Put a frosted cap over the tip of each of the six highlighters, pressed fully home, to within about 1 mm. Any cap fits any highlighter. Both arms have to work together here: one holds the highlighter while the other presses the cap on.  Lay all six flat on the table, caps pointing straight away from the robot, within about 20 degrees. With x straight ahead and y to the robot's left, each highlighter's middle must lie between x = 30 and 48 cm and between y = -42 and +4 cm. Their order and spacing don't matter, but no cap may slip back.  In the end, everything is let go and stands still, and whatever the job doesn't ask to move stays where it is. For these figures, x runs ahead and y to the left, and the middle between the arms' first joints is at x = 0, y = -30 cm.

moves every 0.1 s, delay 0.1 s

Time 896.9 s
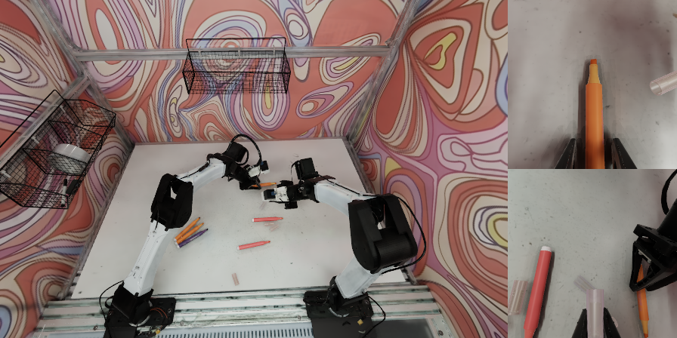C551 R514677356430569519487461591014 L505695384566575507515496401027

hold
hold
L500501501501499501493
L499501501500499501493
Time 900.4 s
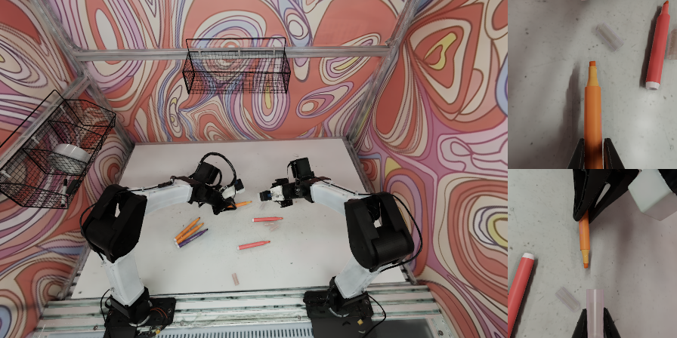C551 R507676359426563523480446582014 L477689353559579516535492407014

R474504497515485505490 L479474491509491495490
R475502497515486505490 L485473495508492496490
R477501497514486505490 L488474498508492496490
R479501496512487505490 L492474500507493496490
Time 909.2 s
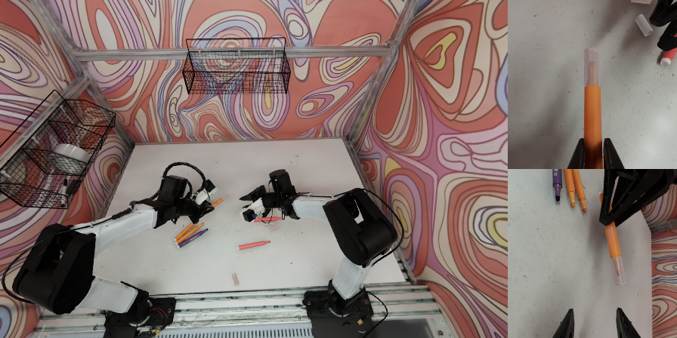C551 R488678351415549520470425560036 L457681350552573544566498425014

R516494507493516498500 L458515510496477504490
R517493508492518498500 L454512511496476504490
R519496508490520498500 L453509511496475503490
R517496507491517498500 L456508509496477503490
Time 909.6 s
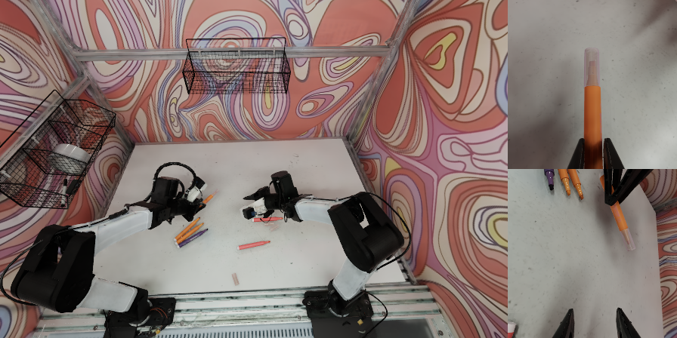C551 R492678353421554528478432570036 L446682355543573553579498439014

R518496507491519498500 L454508508496476503490
R519497508490520498500 L453508508495475503490
R517496507491518499500 L457508505495477503490
R518496507491519500500 L454509506495475503490
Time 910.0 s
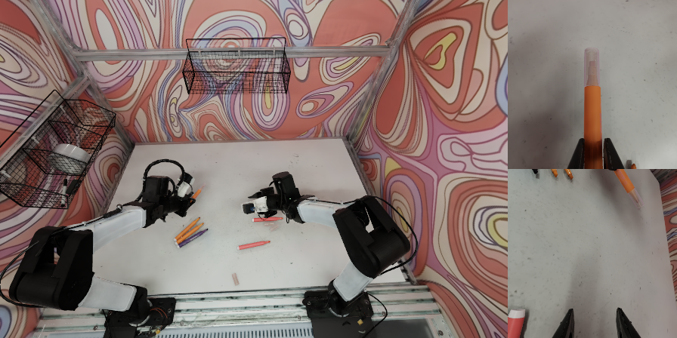C551 R495679354427559535488438578036 L436682359533573560589498454014

R519497507490520500500 L452508508495474503490
R517496506491517500500 L456508506495477503490
R518495506491518501500 L454512508495476503490
R519495507491520501500 L453516510495475503490
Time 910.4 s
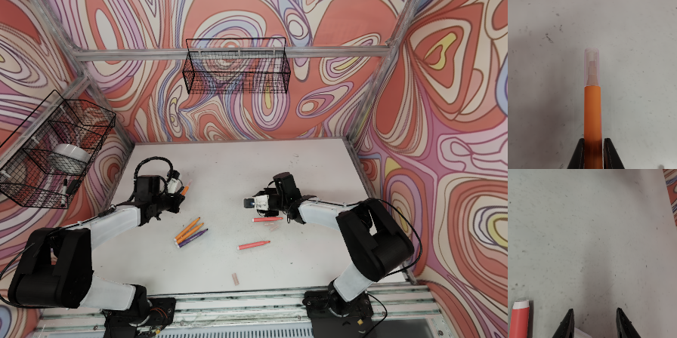C551 R499680355434563540500447585036 L426682362521573565596497471014

R517493507492518502500 L457517510495477503490
R519494508491520503500 L456522510496476503490
R521495508490522503500 L457525510497477502490
R519494508493518503500 L465522507497481502490
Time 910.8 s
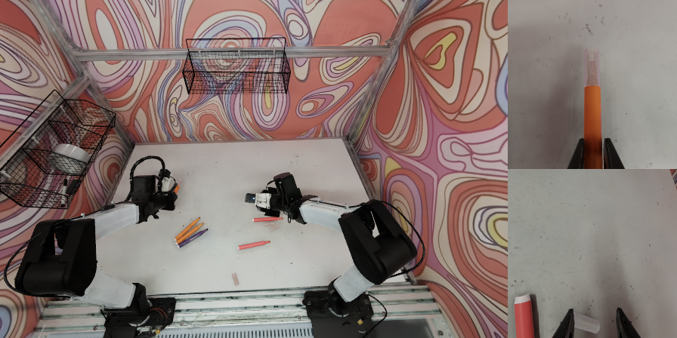C551 R503682356442568544517457589036 L415688366508574566600497491014

R520493508492520504500 L474521502497486502490
R521493509491522505500 L484519499497491503490
R523493509490525506500 L487520496497492503490
R525492510490526507500 L488523493495493503490
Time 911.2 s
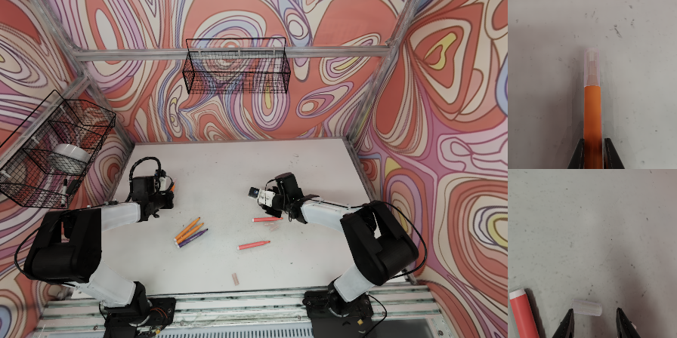C551 R508683357449572547535468588036 L411691369504573568600497497014

R525490511490527508500 L488520490494493503490
R525488511490527509500 L489517489494494502490
R524488511491527509500 L489515489494494502490
R523485512492527510500 L490516488493494502490
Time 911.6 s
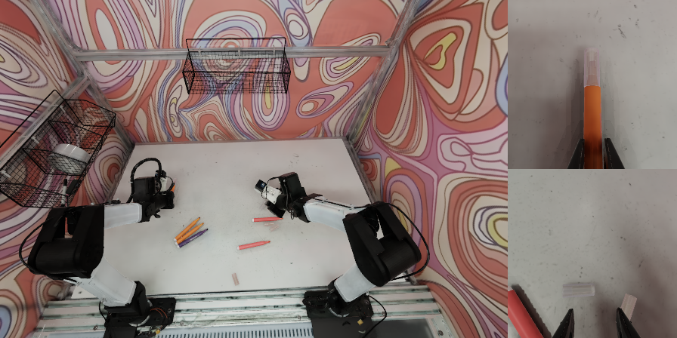C551 R514685359457576549558481579036 L411692370504572569600497498014

R521484513493526511500 L490516487493494502490
R519482514495524511500 L490517487493494502490
R516482514497521509500 L491516488493495502490
R513483513500516508500 L493512491494496502490
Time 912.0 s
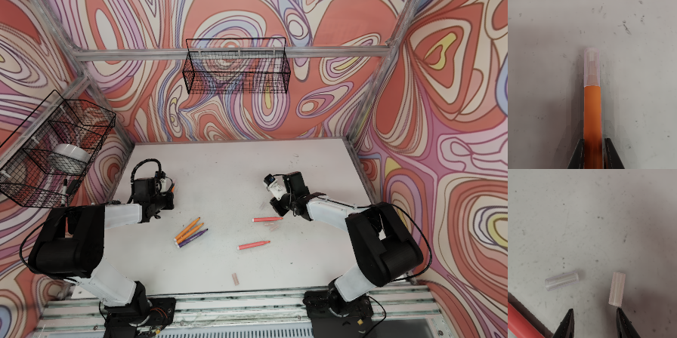C551 R519686360462578550576494565036 L410694368501574567600498501014

R510485512501513506500 L495507494496498501490
R510488512502511505500 L497503496
R509490511502510505500 L498502497
R508491511503508504500 L499502497
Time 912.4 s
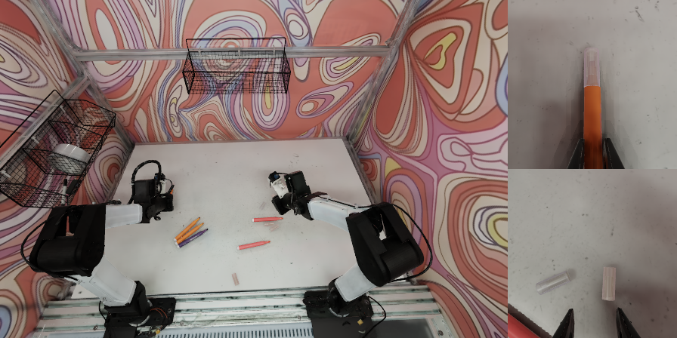C551 R521686361464578552582500557036 L408695367499575566600499503014

R507491510504506503500 L500502497
R506492508504504502500 L501502497
R505492507503503501500 L501502497
R505492507503502500500 L501502497
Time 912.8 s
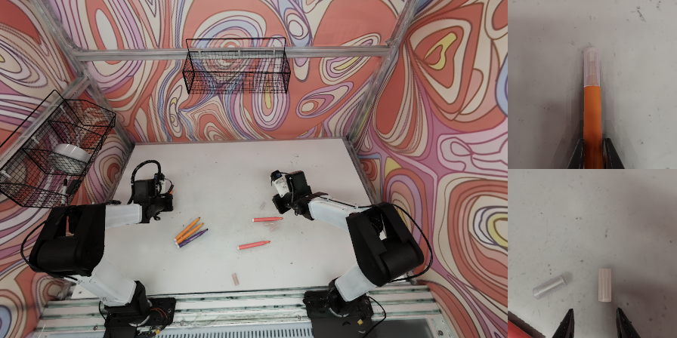C551 R521685362464577553584502554036 L408695367499575566600499503014

R505491507503502500500 L501502498
R504492506503501500500 L500502497
R502492506503501500500 L501502498
R500492505503500500500 L500502498
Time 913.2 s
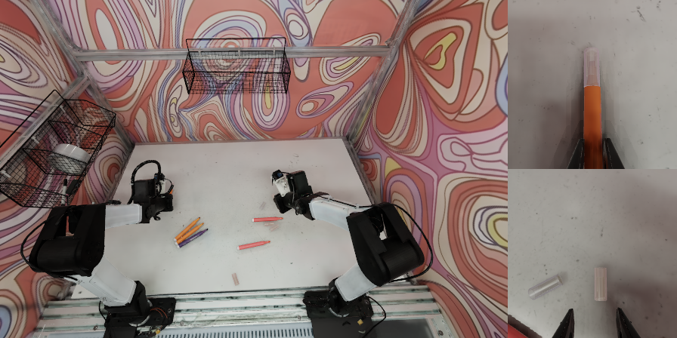C551 R523685362465577554585501553036 L408695367499575566600499503014

R499492504 L500502498
R499493503 L501502498
R499494503 L501501498
R499496502 L500501498
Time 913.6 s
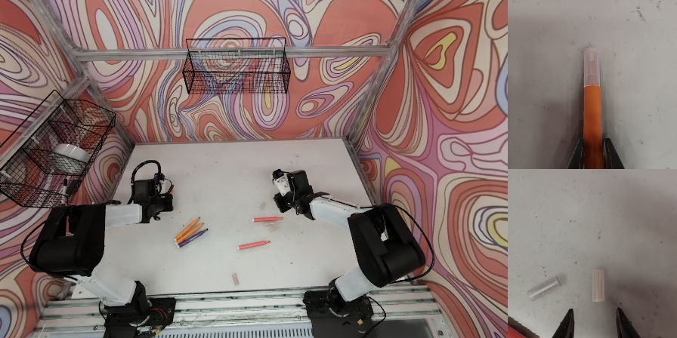C551 R523684363465576555585501553036 L408695367499575566600499503014

R499498502
hold
hold
hold
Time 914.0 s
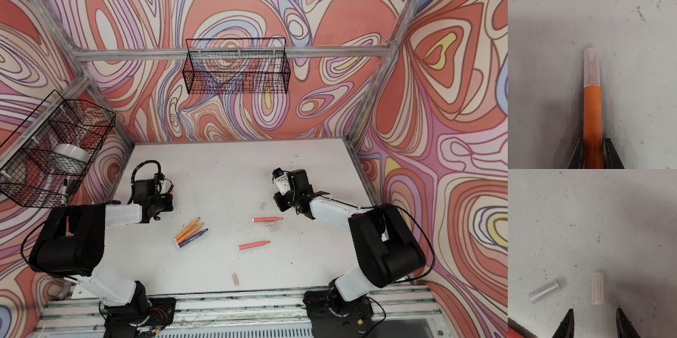C551 R523683363465575556585500553036 L408695367499576566600499503014

hold
R498506504500500500492 L500501499500500500514
R497512509500500500492 L500501500500500500512
R496520513500500500495 L500486500500500500510
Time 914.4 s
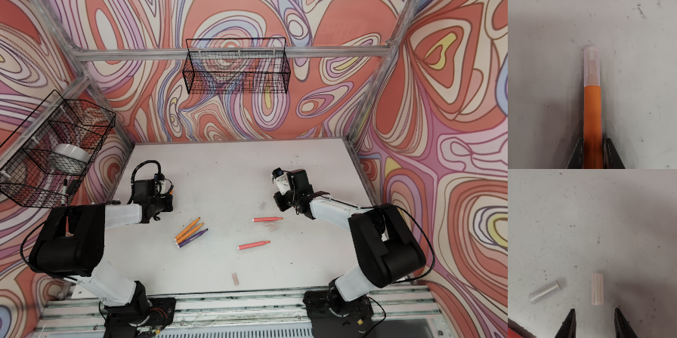C551 R522683364465574557585500553029 L409695367499576565600498503025

R495529515 L500473500
R497532509 L511466495501505501500
R498529506 L522460495505511501500
R499521503 L525461501509512500500
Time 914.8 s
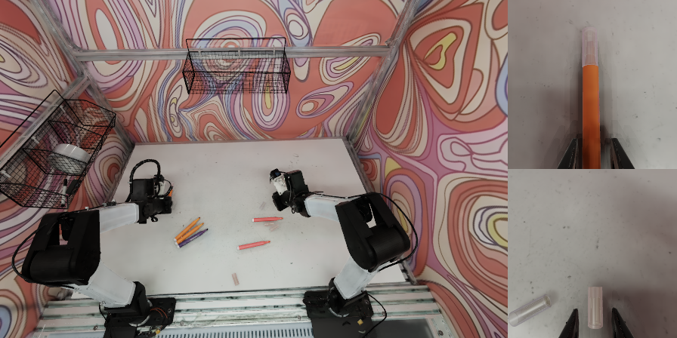C551 R521690368465575556585500553029 L409692361500581558600499501025

R501517500 L533469499509516500511
R502516496 L539479495509518499511
R503516493496500499500 L541484493509519499506
R503517491495500499500 L543485492509520498500
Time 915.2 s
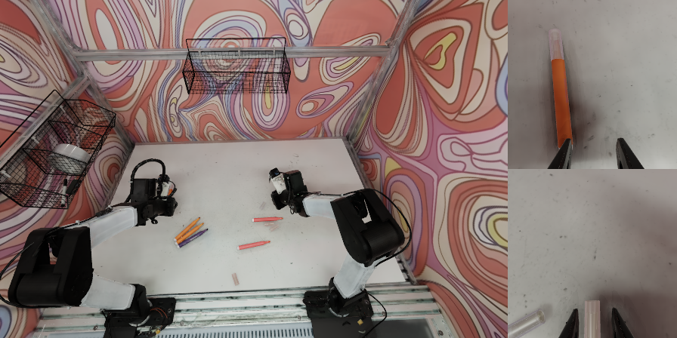C551 R520690370464572559585499553029 L419688355509582557599499486035

R504518491495500499500 L543482494510521497500
R503516491495500499500 L541481496511520497500
R502511493497500499500 L543481494511521497500
R500504497 L545481492511521497500
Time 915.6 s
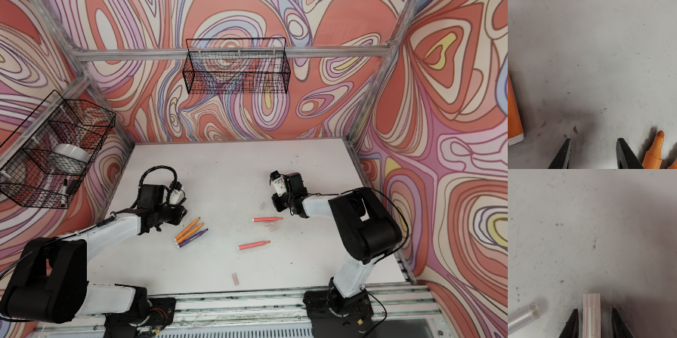C551 R521694368465575556585500553029 L429689349520582554595498468035

L544482493511520496500
L544482493510521496500
L545482492510521495500
L544482493510520495500
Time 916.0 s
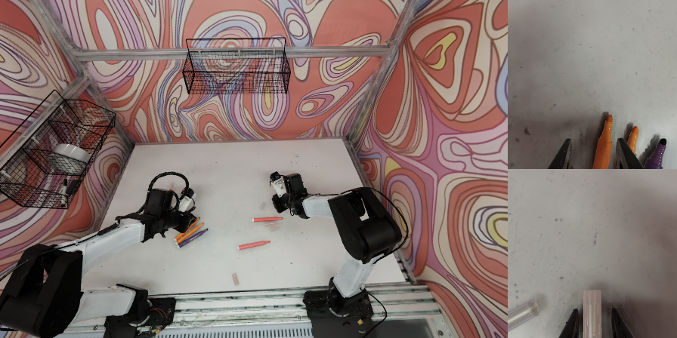C551 R521695368465575556585500553029 L441688342531582548586497449035

R499500500500500500493 L546482491510520495500
R499500500500500500493 L547482490510521495500
L545483491509520494500
R500500500500500500479 L545483490509520494500
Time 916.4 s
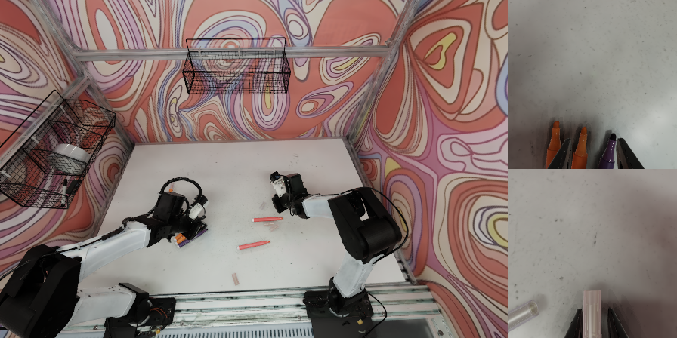C551 R521695368465575556585500553022 L452688335541582541574497433035

R500500500500500500479 L547482490509520493500
R500500500500500500488 L546482491509519493500
R500500500500500500488 L548482491509520492500
R500500500500500500488 L550482491508520492500
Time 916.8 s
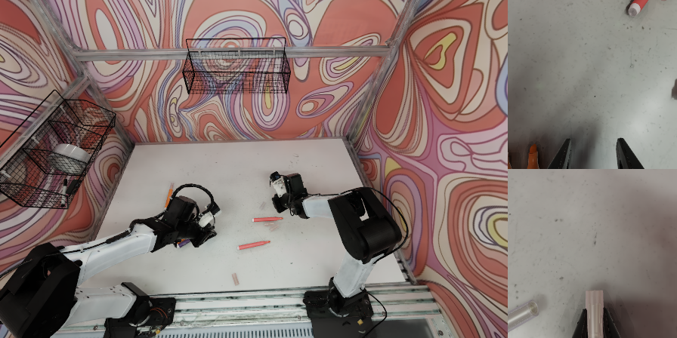C551 R521695368465575556585500553014 L462688328548582532560496420035

L550481493508519492500
L553479493509520491500
L554478492508520491500
L552479492508520491500
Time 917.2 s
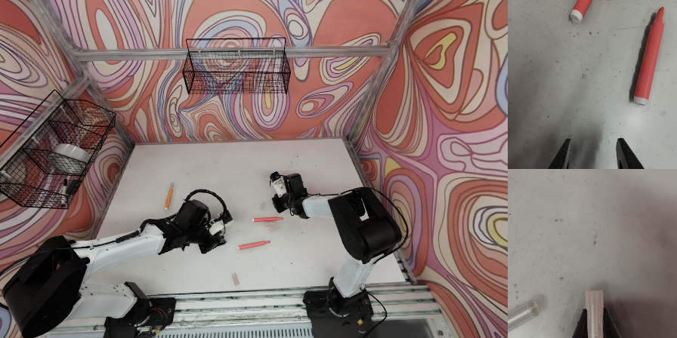C551 R521695368465575556585500553014 L471689322553582523546495411035

R500488500 L553479492507520490500
R500478500 L550480492507518490500
R500472500 L546481493507516490500
R499466502 L536481499506511490500
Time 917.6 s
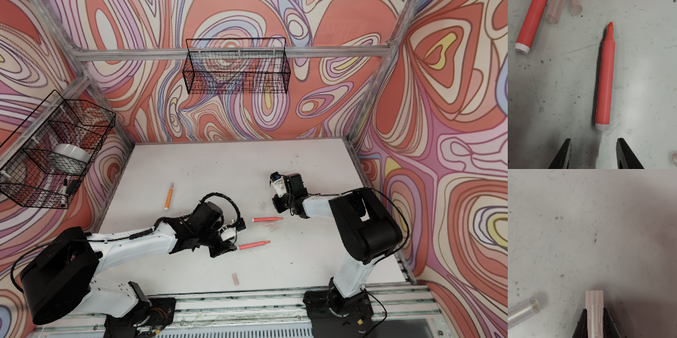C551 R522694367466576555585500552014 L482689316556582513529495404035

R499465504 L527481505506507490500
R500469502 L522481509506504490500
R500474501 L521481509506503490500
R500477500 L521481509506503490500
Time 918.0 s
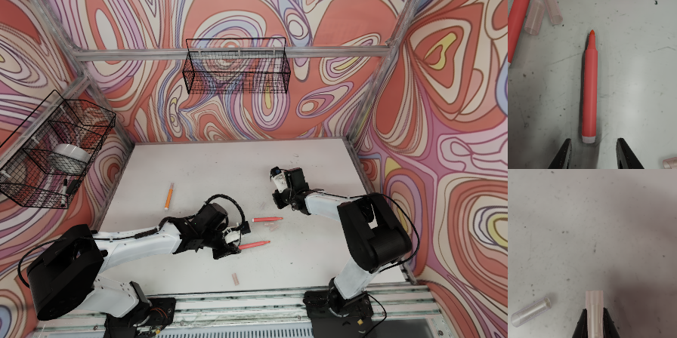C551 R521686368466576555585500552014 L484689315557581510524495403035

R500480501 L521481509506503490500
R500481501 L520482509506502491500
R500481502 L516486508506502492500
R499478503 L512490506505501494500
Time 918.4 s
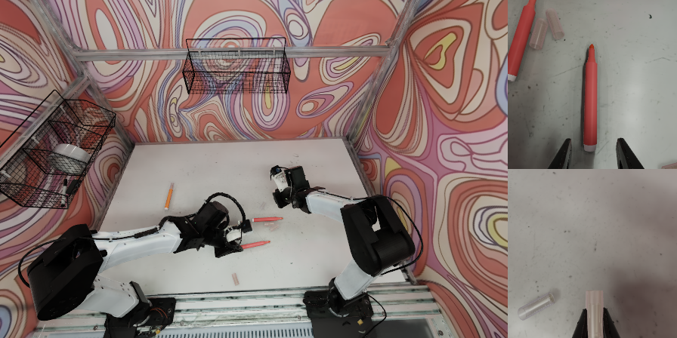C551 R522685367466577554585501552014 L488685316562578511522496402035

R499476504 L507494505503500496500
R499474505503500501490 L504497503
R499477504503500501490
R499481503
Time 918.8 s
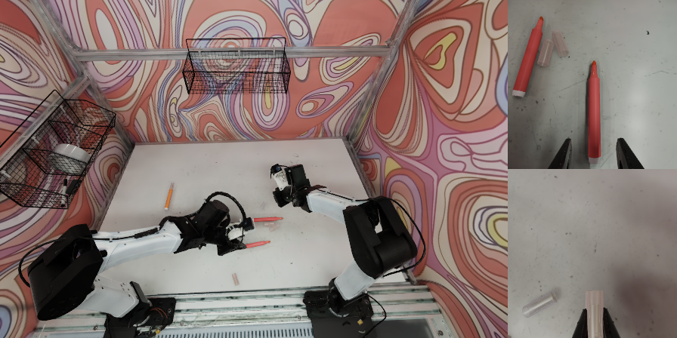C551 R521683368466577554585501552014 L490684317565575513521498402035

R499484503
R499484503 L499501499
R499484503 L498501499
R499484503 L498501499
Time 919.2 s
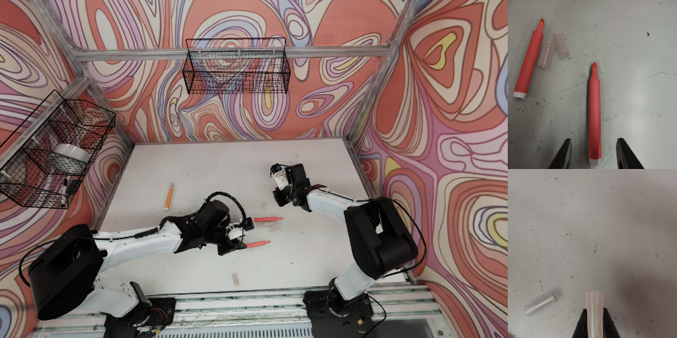C551 R522682367466577554585501552014 L490684317565575513521499402035

R499485504 L498501500
R499490503 L498501500
R499497501 L498501499
L498501499
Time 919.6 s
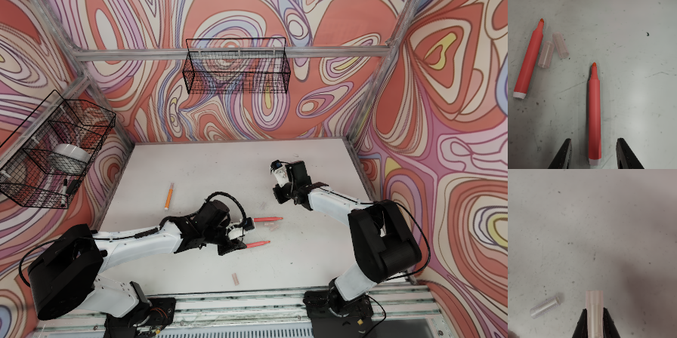C551 R521678369465575556585500552014 L490684317565575513521499402035

R501502499 L498501500
L498501500
L498501499
L499501499
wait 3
L505507500500500501492
L511512501500500501492
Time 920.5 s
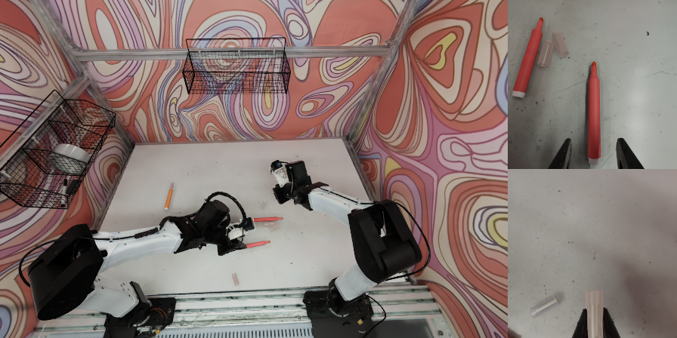C551 R521678368465575556585500553014 L490684317565575512521498402032

L517520502500501501495
L521523504
L518521507503500497500
L515517509504499496500
